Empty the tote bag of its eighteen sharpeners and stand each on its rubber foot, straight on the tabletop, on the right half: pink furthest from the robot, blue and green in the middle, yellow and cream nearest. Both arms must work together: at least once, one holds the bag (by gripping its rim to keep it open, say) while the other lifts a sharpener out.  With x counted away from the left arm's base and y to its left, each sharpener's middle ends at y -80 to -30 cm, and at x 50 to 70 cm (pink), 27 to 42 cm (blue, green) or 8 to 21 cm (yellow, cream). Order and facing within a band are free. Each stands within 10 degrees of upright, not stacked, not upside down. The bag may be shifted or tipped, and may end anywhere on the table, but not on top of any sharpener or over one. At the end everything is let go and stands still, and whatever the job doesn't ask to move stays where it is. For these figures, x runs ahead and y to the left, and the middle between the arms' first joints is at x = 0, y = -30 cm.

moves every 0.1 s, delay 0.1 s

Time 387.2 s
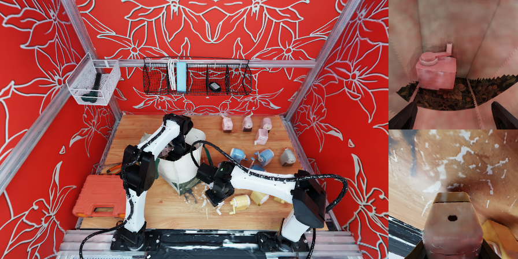C549 R519701320499600501581500558048 L481691356512596474570510571091

R503511497 L491505494496501506500
R500513499 L491504495496500506500
R497511501 L491504495496500506500
R495509503 L491504495496500506500
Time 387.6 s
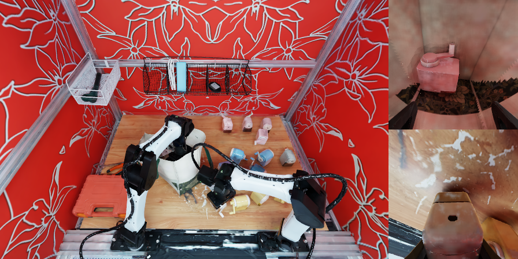C549 R521704319502600499581499558048 L481692355510596473570512570091

R495506503501500501522 L493504496497500505500
R495504503501500501522 L495502497498500503500
R496503502501500501520 L497501499
R496502502
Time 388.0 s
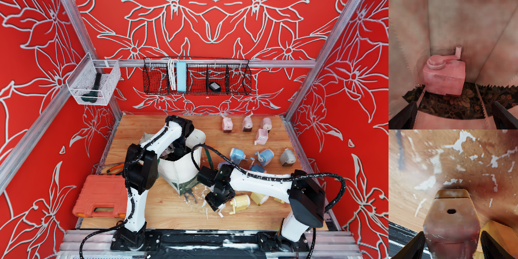C549 R521705319501600499581499558068 L479693354506595470570517569091

R497502502
R497502502
R498497501
R498492501
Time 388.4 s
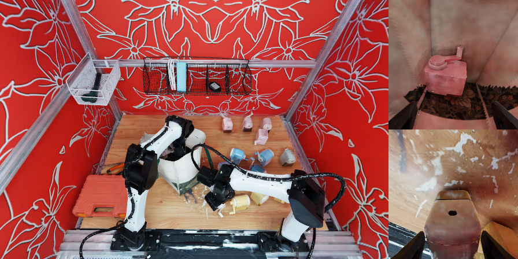C549 R521705319501600499581500558069 L479693354506595470570518569091

R499479501
R499468501
R499462501
R502463500
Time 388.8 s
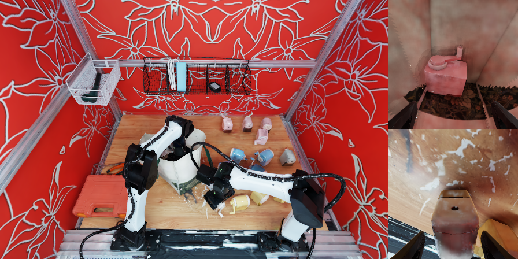C549 R519701320501600500581500558069 L479693354506595470570518569091

R505466498
R506470497
R506475497
R505477498
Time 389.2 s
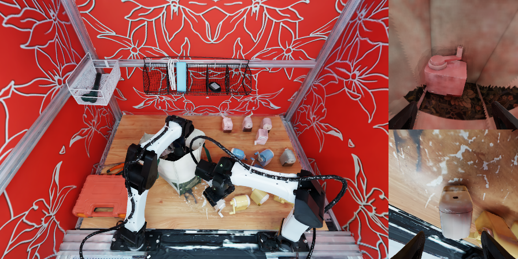C549 R519694320501600499581499558069 L479693354506595470570518569091

R504479498
R502478499
R502478499
R502478500
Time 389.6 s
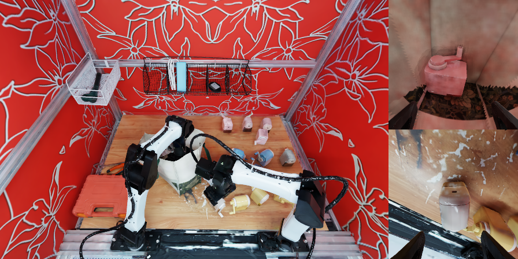C549 R519691320502600499581499558069 L479693354506595470570518569091

R502479499
R503482499
R503485499
R502486499
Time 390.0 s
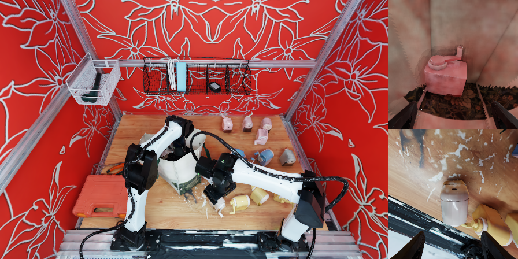C549 R519689320503600498581499559069 L479693354506595470570518569091

R502486500
R501487500
R501487500502500503500
R501489500
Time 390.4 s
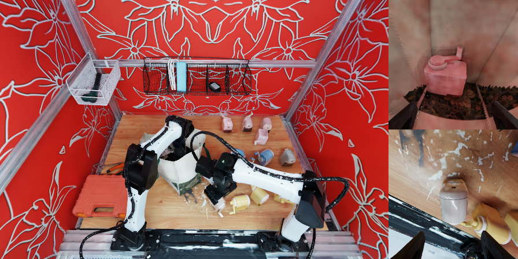C549 R520688319503600499581499559069 L479693354506595470570518569091

R500493500
R500498500
hold
hold
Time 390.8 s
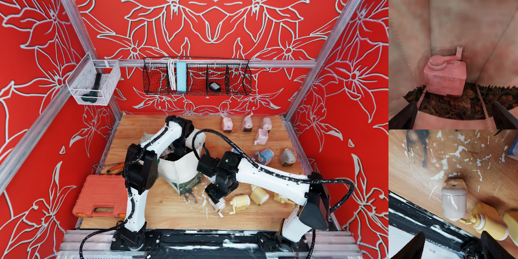C549 R520685319500600500581500559069 L479693354506595470570517569091

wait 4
L500506496496501497500
L499512493492502494500
L498521489490503494500
L497528488490502494500
L498529489494502495500
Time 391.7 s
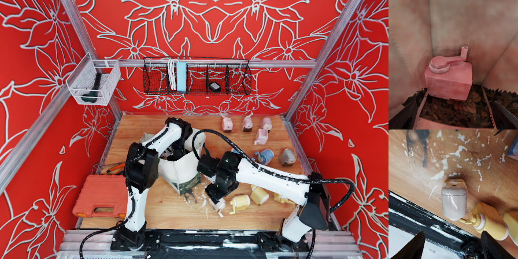C549 R520685319500600500581500559069 L478698351508592463571521567091

L500527492497501496500
L501519496500501497500
L501515499
L501513500
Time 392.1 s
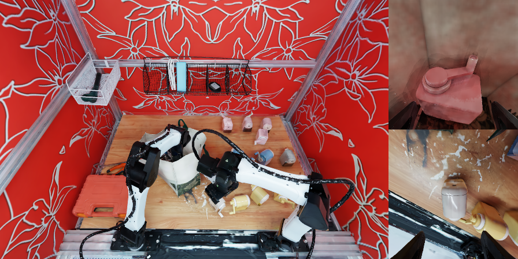C549 R520685319500600500581500559069 L477706347509590458572523565091

L501512499
L502511500
L502507501
L502506501
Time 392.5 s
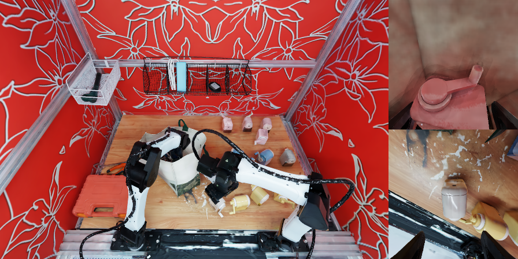C549 R520685319500600500581500559069 L477710346509590458573523565091

L501506500
L501508499
L501508498
L501506499
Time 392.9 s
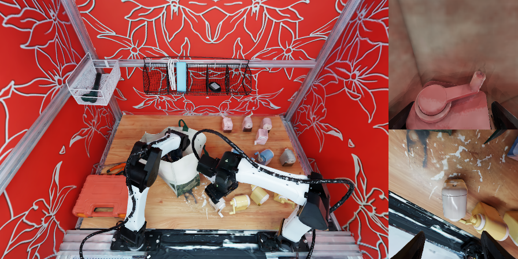C549 R520685319500600500581500559069 L477713346510591459573522565091

L501503499
hold
hold
hold
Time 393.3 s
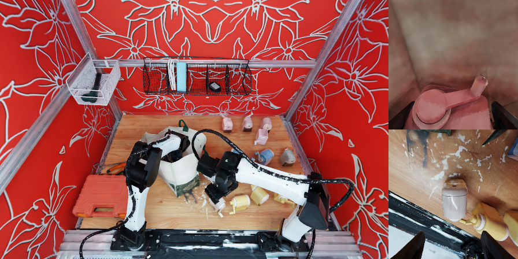C549 R520685319500600500581500559069 L477714346510591459573521565091

hold
L501500500500500499460
L501500500500500499460
L501499500500500499460
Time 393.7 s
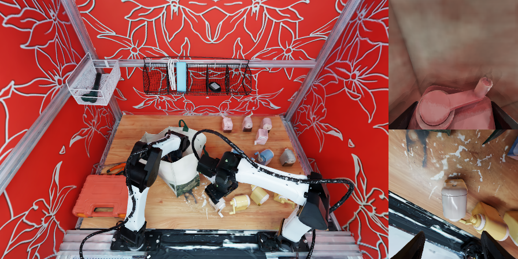C549 R520685319500600500581500559069 L477714346510591459573521565083

L501499500500500500460
L501499500500500500460
hold
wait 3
R501497501500500500522 L499494507
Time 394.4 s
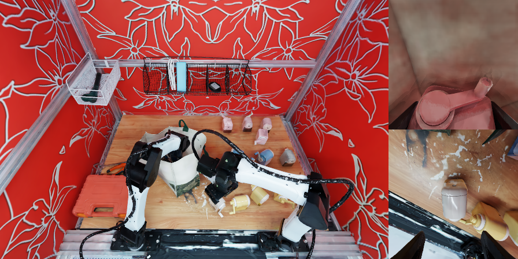C549 R520685319500600500581500559069 L477714346510591459573521565083

R503495502500499501522 L497489513
R505492504500499503512 L497479521503501501490
R506489505501498504500 L494469524505502502490
R508485507501497506500 L493461524511505505490
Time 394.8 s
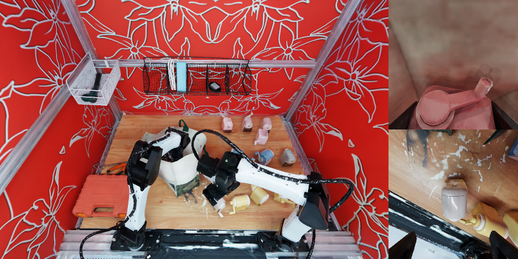C549 R520685320500600500580500559090 L478711350512591461573519566083

R509480508502497507500 L492457523516507507490
R507481506501497507500 L491467516514506508490
R506481506501496508500 L491461517518506509490
R506480506501496508500 L494453520522507509490
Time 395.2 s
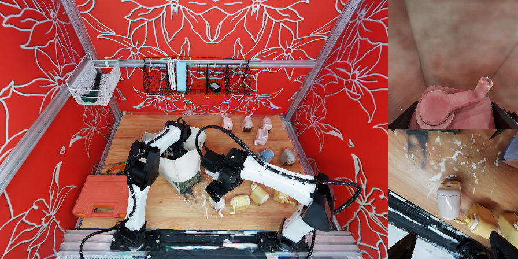C549 R522683322496600501579502561091 L477704357507595470575515565083

R506481506501497507500 L495457518519506507490
R505479507502497508500 L496453519521506507490
R505478508502496509500 L494452520522507508490
R503479507502497509500 L494459516519506507490
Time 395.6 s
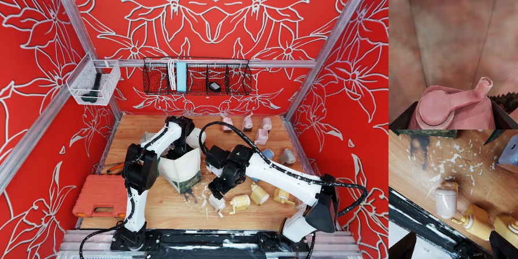C549 R524680324492600501578505563091 L478695362501599486578508562083

R503477509503497510500 L495454519522506507490
R501475511503497511500 L495449522524507508490
R500477510503497510500 L495455520521506507490
R499475512504497511500 L496451522524506507490
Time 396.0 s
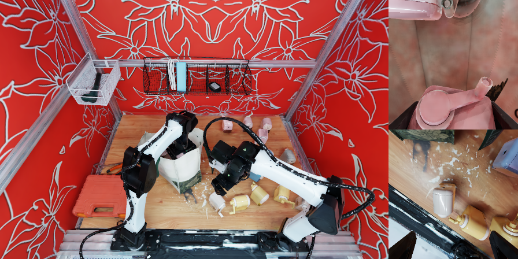C549 R526677327488599501577509564091 L478686367495600501581503558083

R498474512504497511500 L494448523526507507490
R498475511504498511500 L495453521523506506490
R498474513504498511500 L496447524526506506490
R497473514504497512500 L497443528528507506490
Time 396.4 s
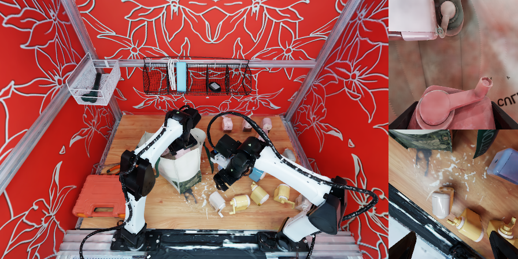C549 R526675330483598502575512565091 L478678371490598516585500553083

R497475513504497511500 L497450525525505505490
R497475514505497511500 L498444527528506505490
R497476514505497512500 L498440529530506506490
R496477513504498511500 L498445526527505505490
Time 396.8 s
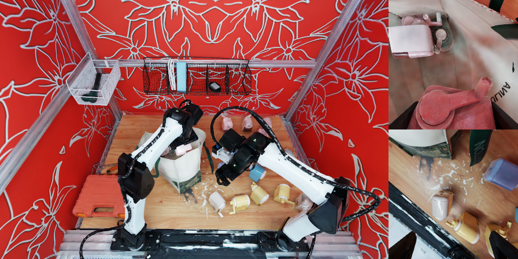C549 R527671334477597503574516566091 L478670376486594531588497547083

R496475515505498511500 L499439529530505505490
R495474517505498512500 L498435530532506505490
R495477514505498511500 L498441527529505504490
R495478516504498511500 L500437528530506503490
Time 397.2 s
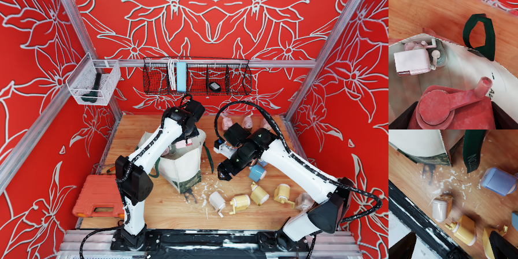C549 R527668338471596505573519566091 L479662381485587547592495539083

R494478518505497511500 L502435529531508503490
R494475523505497513500 L508438529529514502490
R494477524505498513500 L514442528527518501490
R494478524505497513500 L517447526525522501490
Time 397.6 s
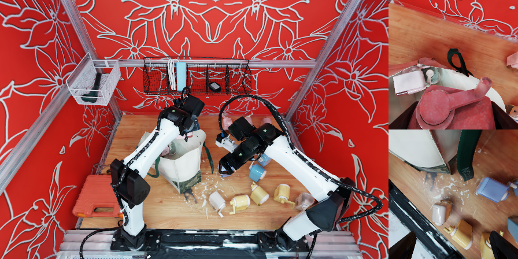C549 R528664343464593507571523566091 L480653388489577563596492527083

R493477524506497513500 L520451525523524500490
R493476525506497513500 L521454523523526500490
R493476525506497513500 L520452522523526500490
R494476525506496513500 L518451520524526500490
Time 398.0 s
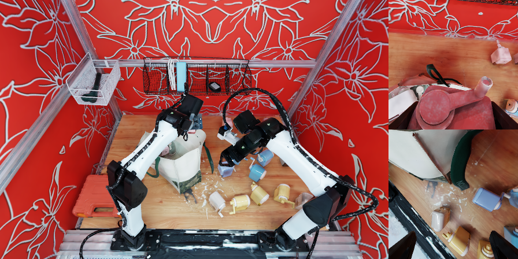C549 R528661349457590508569527567091 L487650392503571571600494502083

R494476525507496513500 L518449519525526499490
R495476525507496513500 L519450517526527499490
R495476524507496514500 L519450516526527499490
R495476524507496514500 L519450515527526499490
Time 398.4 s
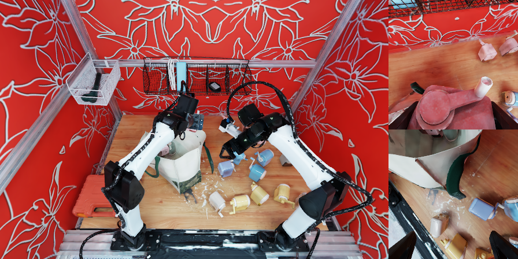C549 R528658356450586510566531568091 L491650396520566573597498475083

R495476524507496514500 L519449514528526498490
R495475524508496513500 L518449512529526498490
R495475524508496513500 L518448510530526498490
R496475523508496513500 L518446508532526497490
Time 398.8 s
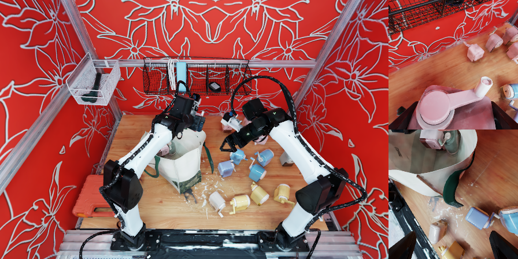C549 R528655363442581512563534570091 L496651398537560571587504452083

R496475523508496513500 L519445507533526497490
R497475522508496513500 L518445505533526496490
R497475522509495513500 L518444504534526496490
R498475521509495513500 L517446502535526495490
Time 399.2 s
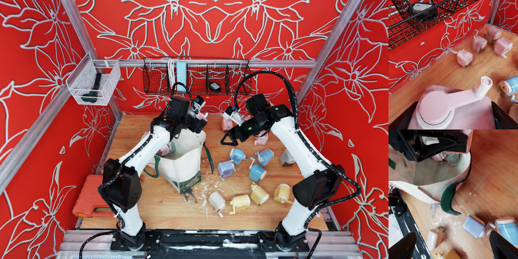C549 R528651369436576514559537572091 L500651399553552567573512432083

R498475521509495513500 L517448500535525495490
R498475520509495513500 L517449498535525495490
R498475519509495513500 L517449497535525495490
R498475518509495513500 L516452497536525494490
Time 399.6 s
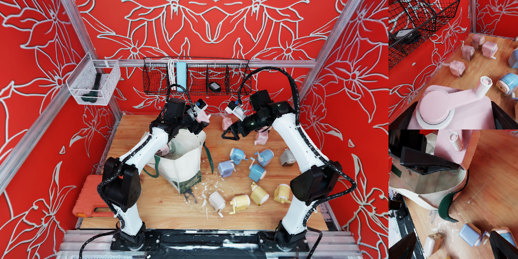C549 R529649375430570515555539574091 L504649399569540560555524420083

R499475518509495513500 L515458496535524494490
R499475517509495513500 L515465495534524495490
R499475516509494513500 L514468494534523495490
R499475515509494513500 L513468491535523495490
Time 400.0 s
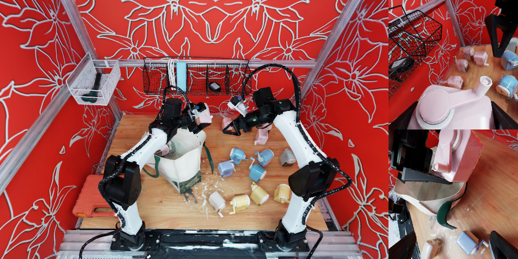C549 R530646380424563516550540577091 L508646397583527549537539416083

R499475514509494512500 L511468489535523494490
R500477512509495511500 L510469488535523494490
R500477510508495511500 L509471487535522493490
R500479508508496510500 L507474485535522493490
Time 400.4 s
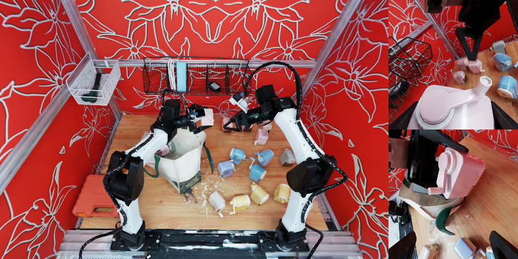C549 R530644383419557516545541579091 L512646395593516534521554419083

R499480508508496509500 L506476484534521493490
R499482506507497507500 L503475487529516494490
R499484505506497506500 L501476487527513494490
R500485504506498505500 L500477488526512495490
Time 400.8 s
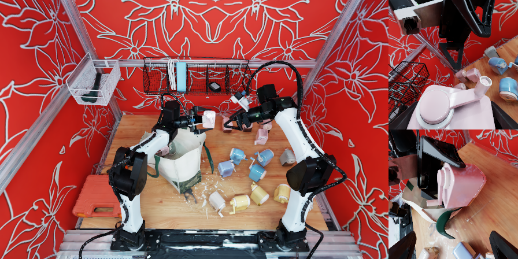C549 R530642385417553516541542581091 L514646392598507519509568427083

R501485503505498505500 L501481488526512495490
R501485503505498505500 L500483492521509495490
R501485503505498505500 L499484492521509495490
R501488503505498504500 L499483492522509495490
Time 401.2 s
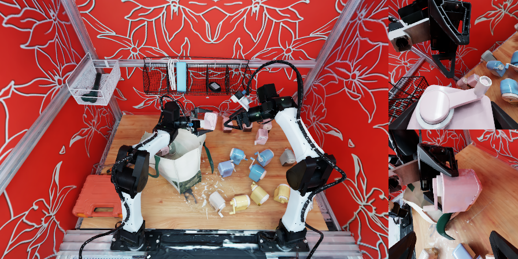C549 R530641385415551516540541582091 L515646389600503508503577436083

R500492502503499502500 L498483493520507495490
R499497500 L498482495517505496490
L497481497514502496490
L497480499513500497490
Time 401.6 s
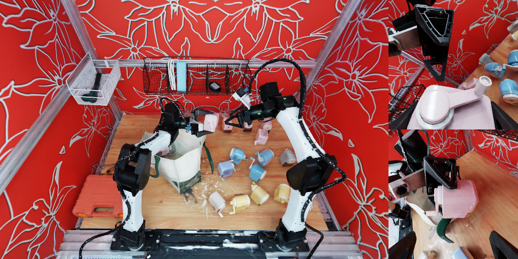C549 R530638386414548517538539584091 L515646387600500500500581442083

L497481501512499497490
L497481501511499497490
L497482501510499497490
L497482501509499497490
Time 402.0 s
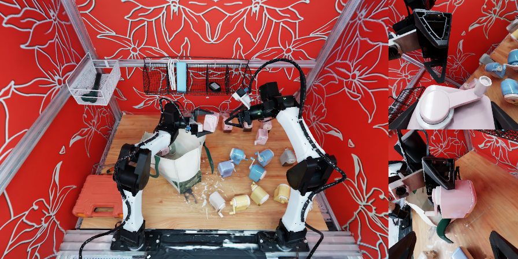C549 R530638386414548517538539584091 L515646386600500500500583445083

L498484501508499497490
L499486500506500498490
L500490499503500499490
L500494499
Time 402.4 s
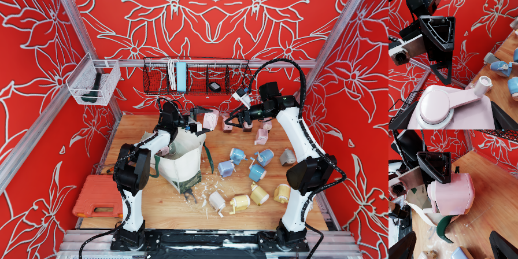C549 R530638386414548517538539584091 L515642387600498500502587451083

L500498499
hold
hold
hold
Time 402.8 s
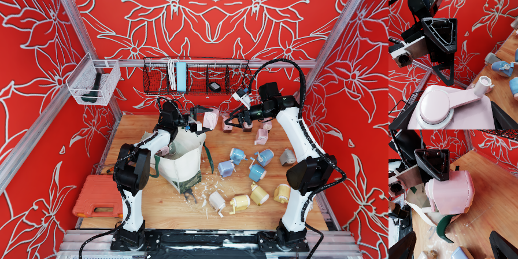C549 R530638386414548516538539584091 L515642387600497500502587451083

hold
hold
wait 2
L500498499
L500498499
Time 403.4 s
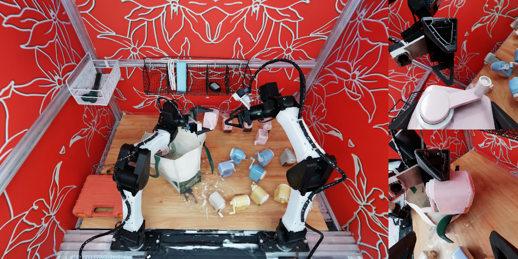C549 R530638386414548516538540584091 L515642387600498500502587451083

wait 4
R494502502501498500500
R488506504501496500500
R479511507502495500500
R470516510502493500500
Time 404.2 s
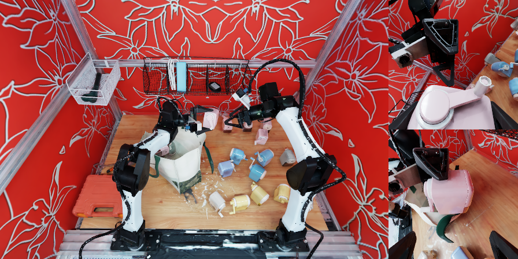C549 R529639386414548516538539584091 L515642387600498500502587451083

R466519511502494500500
R467519512502497500500
R471515512
R474515511
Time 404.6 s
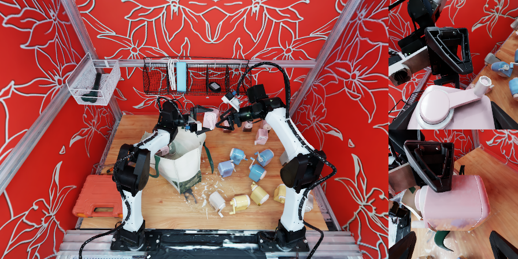C549 R519644387413549511532538587091 L515642387600498500502587451083

R479514511
R483514510
R489512510
R493511508
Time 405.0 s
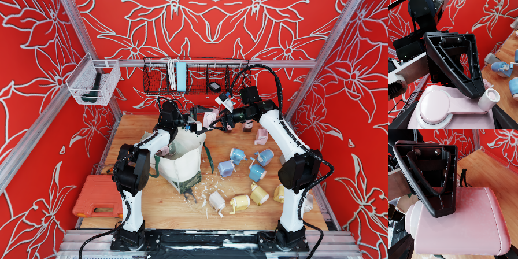C549 R514645388413548512532537587091 L515642387600498500502587451083

R496511507498500500460
R496511506498500499460
R496511506498500499460
R496511506498500499460
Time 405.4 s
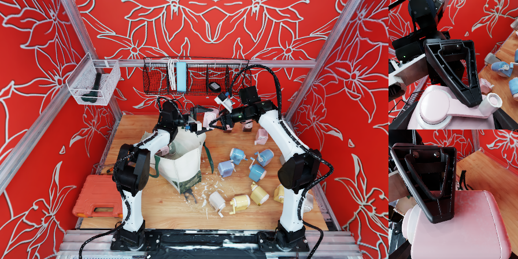C549 R513646388413548513533537587077 L515642387600498500502587450083

R497510506499500499460
R498509505 L500498500501500499514
R499508504 L501498499502500499510
R500508504 L501497499502500499509
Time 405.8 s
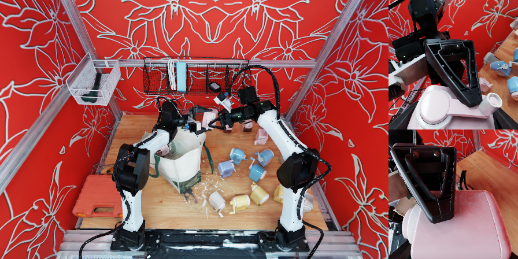C549 R512647389413547512532538587077 L514642387600498500502586450087

R500504502
R500503500
R500503500
R501503499 L491500499
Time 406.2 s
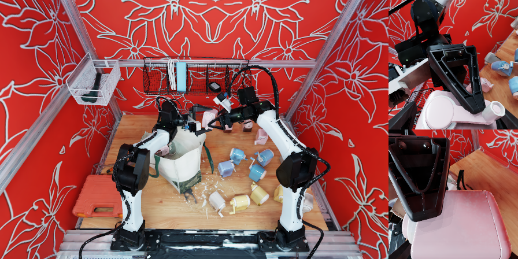C549 R512647390413548512533538587077 L514642387600498500502587451092

R501503499 L480501499
R501503499 L466501499
R501502499 L456501499498499500500
R512499505502504499490 L458498501492495501500
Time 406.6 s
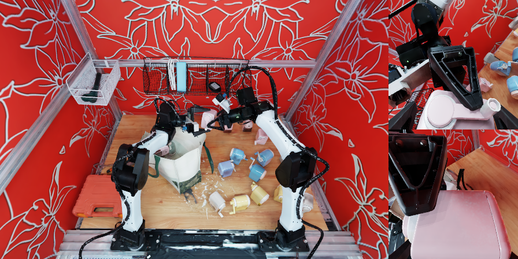C549 R511649390413549512533537587077 L510642387600497499502587451092

R521496509504508499490 L467498502487491502500
R533490515508514499490 L481505501479489504500
R541477521515518499490 L489517503472487505500
R533460516518514501490 L493527508472489505500
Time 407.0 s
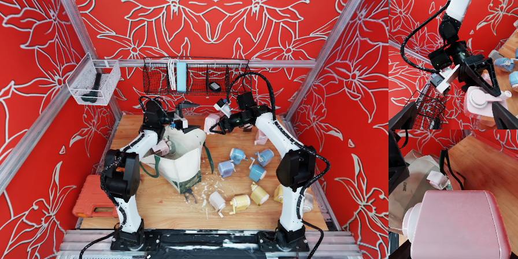C549 R517660392419557516543538582076 L500634385600496507507587451092

R532452515521515501490 L492533510470487506500
R533456513520517500490 L491535511469485507500
R526464508515514501490 L492533508473487506500
R529471510514516499490 L491530505473486507500
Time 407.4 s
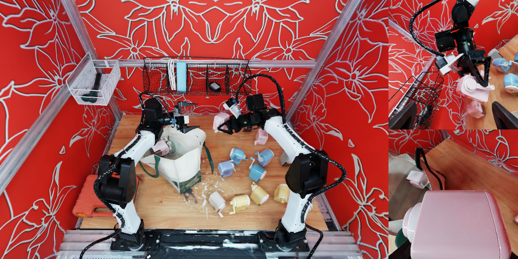C549 R528660396427560533558527577076 L498634387598501518511577437092

R530476510514518498490 L490531504471485507500
R531487507511521495490 L490533502468482509500
R530490509510523493490 L489532500467481509500
R522494516511523492490 L489532498467482510500
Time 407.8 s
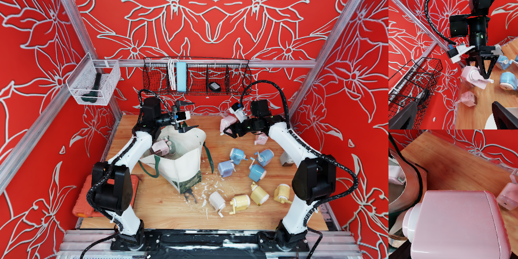C549 R537667396441567545572520567076 L496634387595509531518567428092

R514499520510523492490 L488532497468482510500
R507492519511518496490 L489530499473485508500
R497491525512516498490 L489528497475486508500
R492495532512516499490 L489526495476487508500
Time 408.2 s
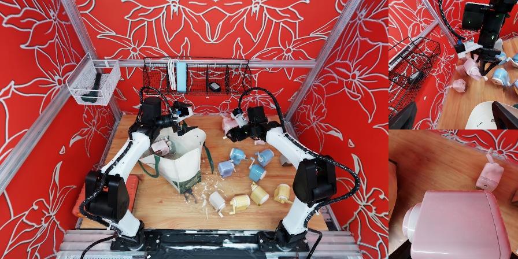C549 R543676398460574554585508552076 L494636386588521543527552419092

R489502536511516499490 L488524494477487508500
R485507539511516500490 L487522491477486508500
R483503542513516501490 L486522490477486508500
R481493544516515503490 L486522490478486507500
